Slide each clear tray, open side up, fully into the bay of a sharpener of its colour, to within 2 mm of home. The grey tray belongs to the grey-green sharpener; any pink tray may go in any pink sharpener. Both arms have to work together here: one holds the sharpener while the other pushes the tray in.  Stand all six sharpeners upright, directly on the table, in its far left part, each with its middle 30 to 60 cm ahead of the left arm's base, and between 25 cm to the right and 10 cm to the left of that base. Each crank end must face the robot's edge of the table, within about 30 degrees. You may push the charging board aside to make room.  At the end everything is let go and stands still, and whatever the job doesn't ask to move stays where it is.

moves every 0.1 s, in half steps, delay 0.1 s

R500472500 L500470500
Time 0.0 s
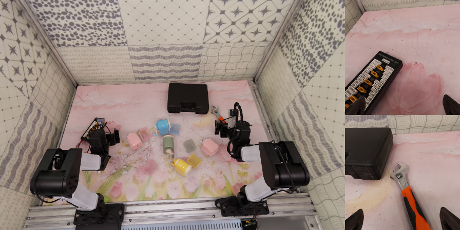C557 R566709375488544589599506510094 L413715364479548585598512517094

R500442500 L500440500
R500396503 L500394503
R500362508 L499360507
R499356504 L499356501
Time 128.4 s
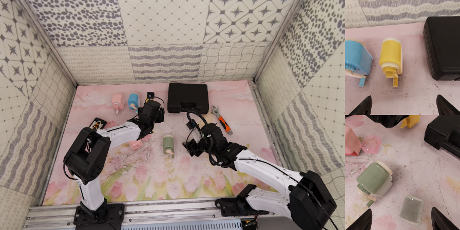C557 R517696343448566555575503567074 L474701387503557582600501495078

R533506500504544498500 L502482416506488500500
R531506502504538498500 L502480436506490500500
R533504506504538498505 L500480442506488500506
R531504508506536497505 L496482446506486500506
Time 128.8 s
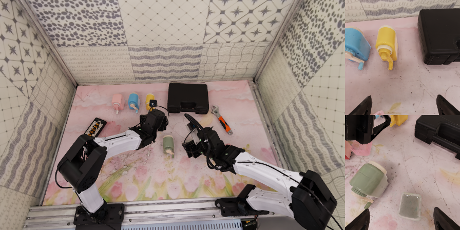C557 R519697342457566561583503556079 L478701376503556582600502495079

R528506505504534496500 L493486441506486500500
R526506505504530496500 L497486442506488500500
R526506508503526497500 L492484462506488500500
R523508511504520498500 L488486472506488500500
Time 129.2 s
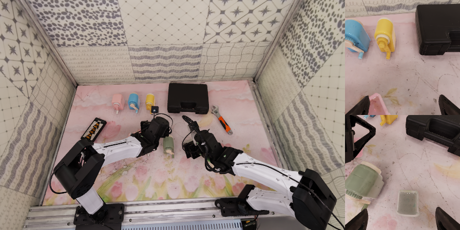C557 R520698342464567564588502548083 L480701367502556583600502496084

R519506512507516498500 L489488476506488500500
R516508512507512498500 L491490475506488500500
R515508514508512500500 L494488478506490500500
R515508514508510500500 L491488480507490498500
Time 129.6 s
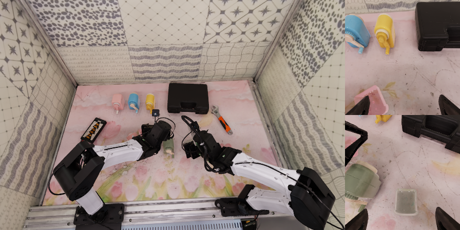C557 R521699342466568565589502545083 L481702364501556583600501498084

R513506515508510500500 L490488482507490498500
R513506515508510500500 L491488480507490498500
R512504514508510500500 L492482485507490498500
R514502511508508500500 L490480490507490498500
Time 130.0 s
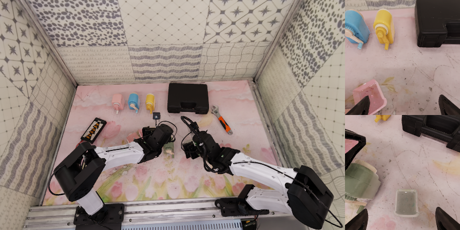C557 R520701342466568565589502545083 L482703361501556583600501498084

R514500511508508500500 L486480495508490500500
R516500509508508500500 L484480496507492501500
R514498511508508500500 L484480496507492501500
R516498509508510500500 L486480498506492500500
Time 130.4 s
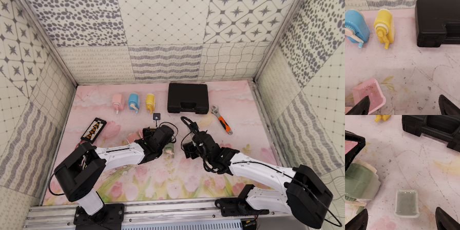C557 R520701343466568565589502545083 L482703361500555583600501500084

R513496510508508500500 L489484498506494500500
R509492508507506501500 L491492497
R504492507504504501500 L494500497
R503492503
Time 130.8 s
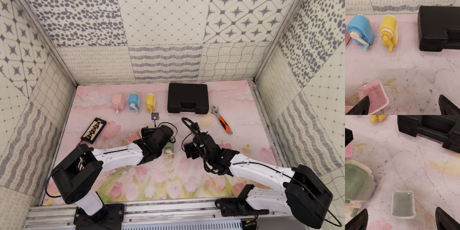C557 R522702344468566568590500543083 L481700360498553585600501502084

R501494501
hold
hold
hold
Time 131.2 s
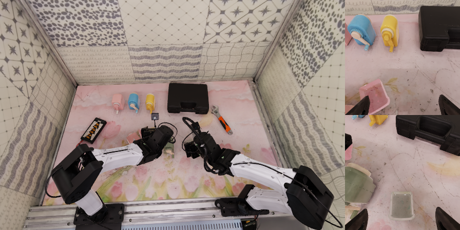C557 R522701344468565569591500542083 L480701360497553585600501503084

hold
R499530499
R497560500
R497560500
R496570502
R490564507503502506500
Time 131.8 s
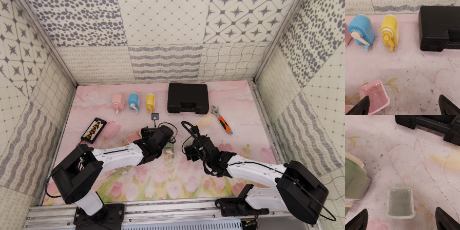C557 R523708343470567568591499542083 L480701360497553585600501503084

R490550507503502506500
R490548507503502506500
R486534512506502508500
R489538509506502505500
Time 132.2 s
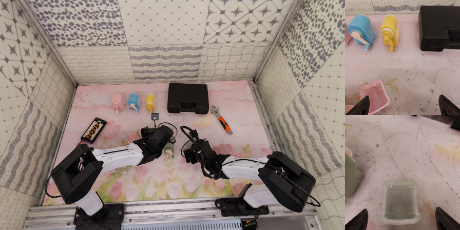C557 R522718343470567567591499541083 L480701360497553585600501503084

R493540504
R493522504504500504500
R493510504503500506500
R494504503503500506484
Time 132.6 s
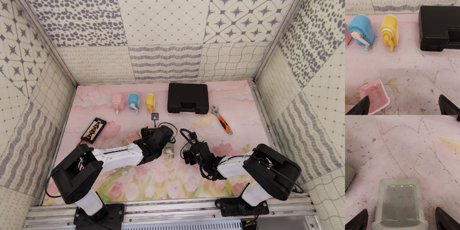C557 R522724344470567568591499541083 L480701360497553585600501503084

R497506500501500501484
R500510497499500499491
R503514494
R503512494
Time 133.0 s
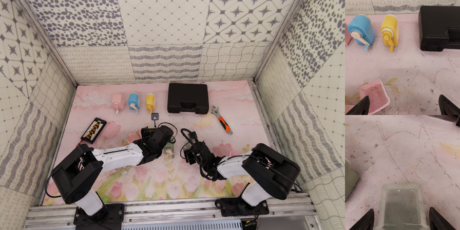C557 R521723345469565570591500541068 L480701360497553585600501503084

R501508496
R501504499500500500468
R500500500500500500468
R500500500500500500482
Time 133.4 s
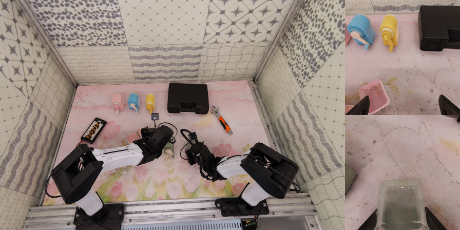C557 R522724345469565569592500540054 L480701360497553585600501502084

R500500500500500500482
R500500500500500500482
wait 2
R499492501
R499484501
R499468507501494501490
R500450511503490503490
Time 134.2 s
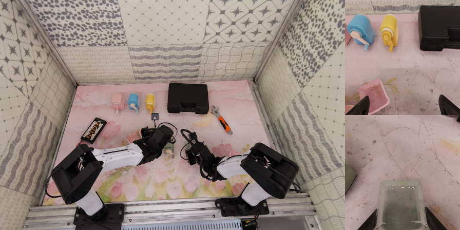C557 R522724344470566569592500540054 L480701360498553585600501502084

R504446507501474501490
R508454497499460499490
R503452494500446497490
R494450492501436499490
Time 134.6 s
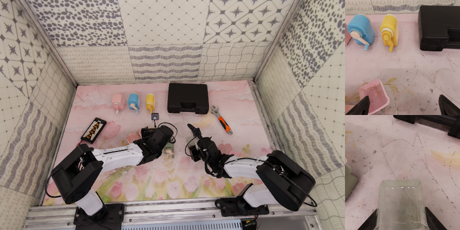C557 R525716347464564568589501546054 L480701360498553585600501502084

R491450486501430499490 L514492480
R487446485503426500490 L527486457501498499500
R484450479503428500490 L539478435
R485454475501430501490 L539470427504492496500
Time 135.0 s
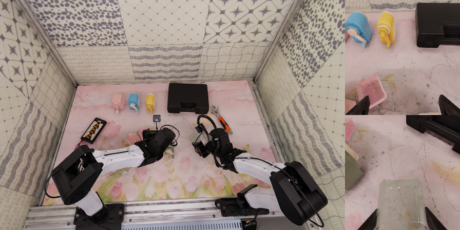C557 R529710348450564558576500566054 L484701356499554584600501500084

R484462471501438501490 L528466441504488496500
R488464472500440503490 L522472441504486498500
R489466471497440503490 L518482440504486501500
R491470475496446504490 L515490443504486504500
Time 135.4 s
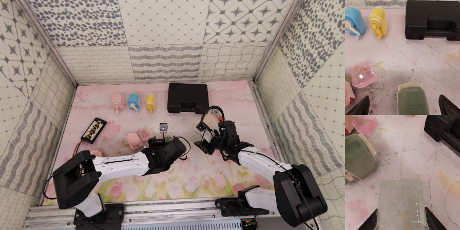C557 R530706348438565545558499582054 L491698345501554584600499500084

R491472472496450504490 L510492449503486506500
R491476469496454504490 L504494460503486506500
R492472471497458506490 L502498466503488508500
R492472476497462509490 L499500472503490508500
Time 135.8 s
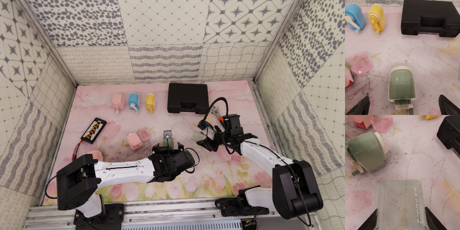C557 R531703347432566532542499591054 L495696336500554584600497502084

R491476475497470509490 L497500483503492508500
R491480475496472507490 L493508493503492508500
R488482475496474507490 L492512503505494510500
R489480479496476507490 L493516507505496510500
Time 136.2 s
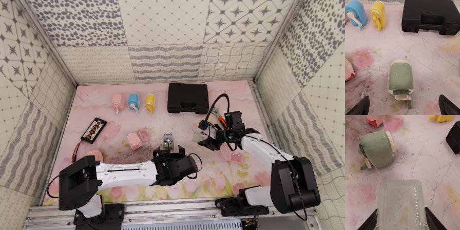C557 R531702346429567524531499595054 L496696332499555584600496504084

R491482480496478507490 L492520509505496510500
R491480480496478507490 L489524509503496511500
R491480480496480507490 L487526507503496511500
R491480483495484509490 L489522506502498510500
